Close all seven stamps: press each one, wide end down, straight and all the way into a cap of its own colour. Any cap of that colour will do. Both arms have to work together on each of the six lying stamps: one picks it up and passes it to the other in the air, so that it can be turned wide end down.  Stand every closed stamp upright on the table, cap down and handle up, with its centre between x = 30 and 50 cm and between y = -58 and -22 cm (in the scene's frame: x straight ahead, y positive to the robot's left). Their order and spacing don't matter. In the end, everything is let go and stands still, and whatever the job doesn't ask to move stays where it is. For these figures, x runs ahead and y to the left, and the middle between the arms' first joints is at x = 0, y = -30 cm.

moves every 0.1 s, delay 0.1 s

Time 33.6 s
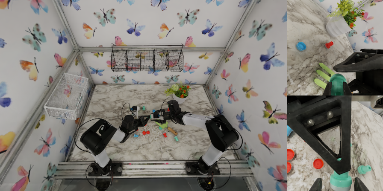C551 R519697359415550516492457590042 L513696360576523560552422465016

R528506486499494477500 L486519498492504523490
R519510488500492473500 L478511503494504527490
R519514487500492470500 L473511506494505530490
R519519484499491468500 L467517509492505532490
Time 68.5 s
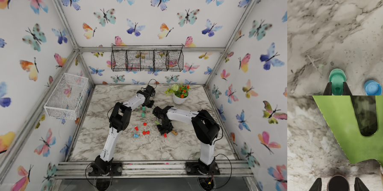C551 R542720337505599485593501537042 L515716400520591536586501449016

R502501498 L498503498
R502500498 L498503497499500501521
L498503497498499501521
R501499499499501500474 L498504497498499501518
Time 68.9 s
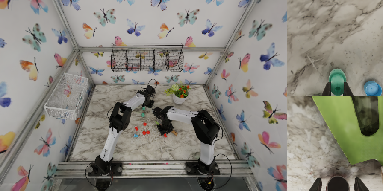C551 R542721337506599484593501537042 L515716400520591536586501449026

R500499500500501500474 L498503498
R500499500500501500486 L498498497
R501499500500500499492 L498493497498499501500
R502493499499501499492 L499479498
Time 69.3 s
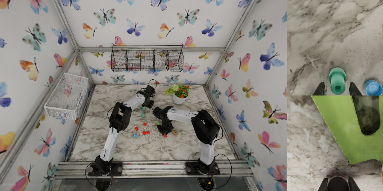C551 R542721337506599484593501537025 L515716399520592535586501449035

R502487498499501499492 L501465501501499499500
R501474499 L502459501503497496500
R498460501499502501490 L501461497504496493500
R494456505499506505490 L498464488505493489511
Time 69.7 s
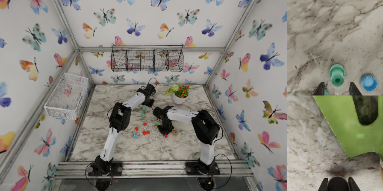C551 R543718336507598482593500537025 L515712398519592533587500450035

R494459505498510507490 L498461484508491485511
R494469504493516510490 L500456483513488480506
R492476504490521511490 L504453486516486476500
R487477507489523514490 L506450484518484473500
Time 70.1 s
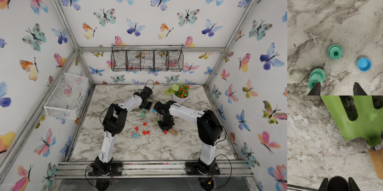C551 R541709339500598480596506529025 L511710389523591536590494457046

R481476508488524515490 L508448483519484471500
R478475510488523515490 L508446480519484471500
R476476511487523514490 L511445477519485471500
R480483508488518511490 L512449485516488476500
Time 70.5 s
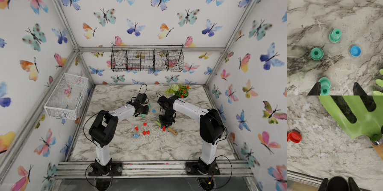C551 R538702343481595475598521507025 L507704379533581549593479471046

R478484509488518511490 L510451484516487476500
R476482512487519511490 L506453482516486477500
R478483512489516510490 L502461483514487481500
R476482516489518511490 L502459482515486479500
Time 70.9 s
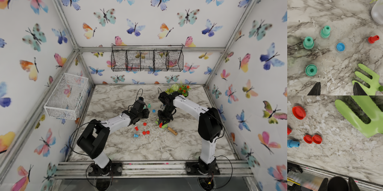C551 R532697346467590471595531488025 L508698369541569559591465478046

R475482516487520512490 L502457483516484476500
R472481519486523514490 L500460478516483474500
R472482521486525515490 L500458479516481472500
R473485520486525516490 L500458486517480470500
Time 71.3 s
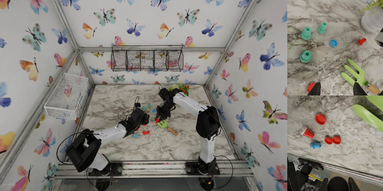C551 R526693351453583470587537468025 L508694359544557569586452485046

R473486520487524516490 L499460489517480471500
R479490516490518513490 L498463497514483476500
R482492513490518513490 L496461500514483476500
R484491512491518513490 L495459501514483475500
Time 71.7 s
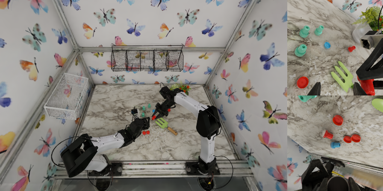C551 R520690355438574473573541445025 L508690354542540581577437492046

R487490511493516513490 L495463498513486478500
R487482513496515513490 L495467499511488481500
R487476515498514514490 L496470500510490484500
R487476515499513514490 L497474498508492486500
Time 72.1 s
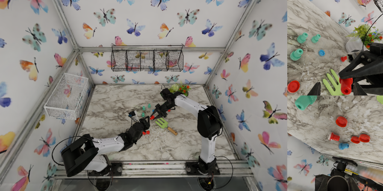C551 R518692356431568476562539432025 L508687353538530587570429494046

R489479513499511513490 L498479497507494489500
R492483509499508510490 L498483498505495491500
R495485505500505508490 L499486498504497493500
R496485504501503507490 L500488498504498494500
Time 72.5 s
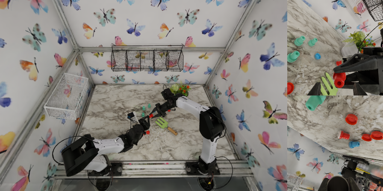C551 R516691358424563481553541425025 L508684352537524590566425494046

R497485503502501506490 L500489498503498495500
R497484504503501506490 L500489499503498496500
R498484504503501505490 L500489499503498496500
R498485504503501505490 L500489499503498496500
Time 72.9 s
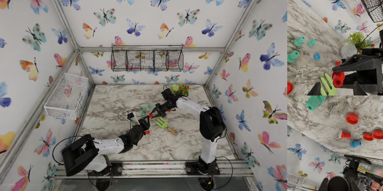C551 R516691358424562482551540424025 L508684352536523590565424493046

R498485503502500505490 L500489499503498496500
R498488502502500504490 L500490500502499496500
R499492502501500503490 L499492500502499497500
R499495501 L500494500
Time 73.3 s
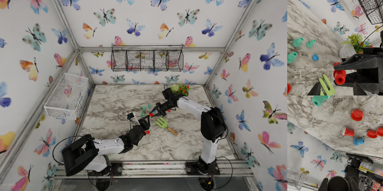C551 R515688359421559483549543425025 L508683352536521591563423493046

R499498501 L500495500
L500496500
L500498500
hold
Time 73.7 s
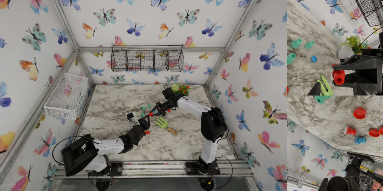C551 R515687359421559483549544425025 L508681352536519591562422492046

hold
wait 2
L505499503501501499500
L511497506502501497500
L518505512501501499500
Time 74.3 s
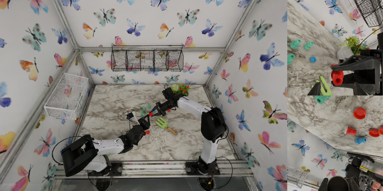C551 R515687359421559483549544425025 L508681352536518592561421492046

L524513518500501501500
L522510518499501501500
L517505514
L510499509
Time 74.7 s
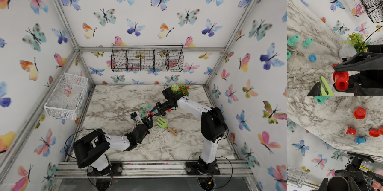C551 R515687359421559483549544425025 L513686355535521591563423493046

L506498507
L504498506
L504498506
L503499505
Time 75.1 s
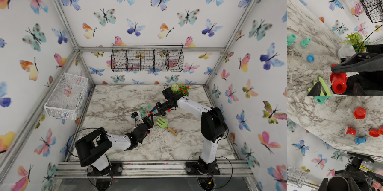C551 R515687359421559483549544425025 L514686356536520591562422492046

L504499505
L503499504500500500460
L502500503500500501460
L501501501500500501474
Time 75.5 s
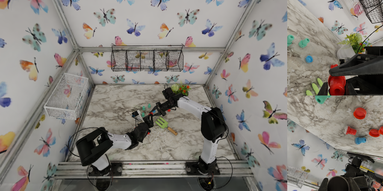C551 R515687359421559483549544425025 L515686357536520591562422492021

L501500500500500500485
L501500500500500500485
L501500500500500500485
R501500499500500500518
R501500498500499500518
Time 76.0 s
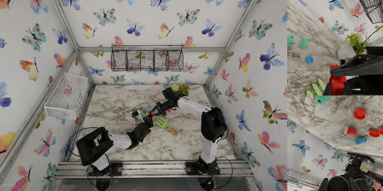C551 R515687359421559483548544424027 L515686358536520591562422493016

R508498495499498499513
R515495491497497498500
R525488498501497498500 L499507498497501505490
R532481506506497499500 L499514496495503509490
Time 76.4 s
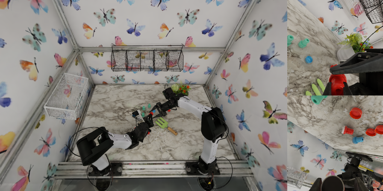C551 R517687358422560482550542424042 L515686358536520591562422492016

R535484508511496498494 L498509498493504511490
R533492504515494496494 L497500500493504511490
R535502499518491492500 L495497501491505514490
R539510497520489489500 L493501500489507519490
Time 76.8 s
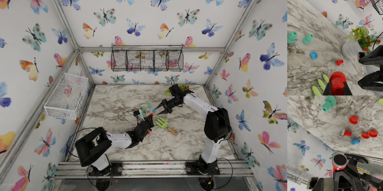C551 R528682363423563488552550431036 L516686358538529588569428494016

R546516498521489487500 L491513498486508523490
R551521497520488486500 L488522496484509525490
R542520497516489488500 L489523493486508521490
R541521497515488487500 L488523492486508520490
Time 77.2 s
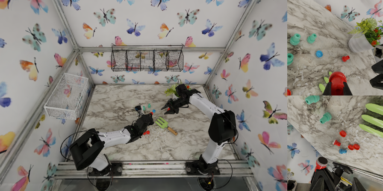C551 R539684364430571495561557445036 L515687359537543582579439496016

R542523497515488486500 L487523493487508520490
R538521496513489487500 L488518495489506517490
R540522497513488486500 L487523496488507519490
R539522497514486485500 L487530495486507521490
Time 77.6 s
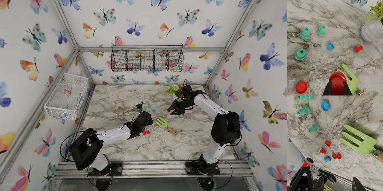C551 R550689365438578501571557458036 L513692359534557575588452496016

R531519496510488487500 L488528495488506518490
R530519496509488486500 L487528494487506519490
R528518496509487486500 L487526494488507519490
R526518494508488487500 L488522496489506517490
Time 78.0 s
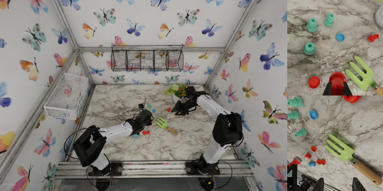C551 R560693366448585505582551474036 L511699359528571564595468495016

R525516494507489488500 L488522495488506518490
R521514496506490489500 L488521493488506518490
R519512497505490490500 L488519494489505517490
R515511496503492492500 L487516493491504514490
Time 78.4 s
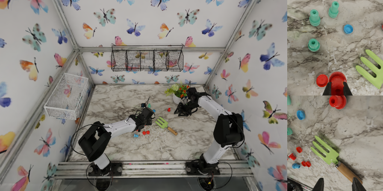C551 R565696366455589506588545484036 L510704359521580556598481491016

R513511495502494493500 L486515492491503514490
R512511495501495494500 L486514493490504514490
R512511495501495494500 L487513493489504516490
R511509496501495495500 L487512493490503514490
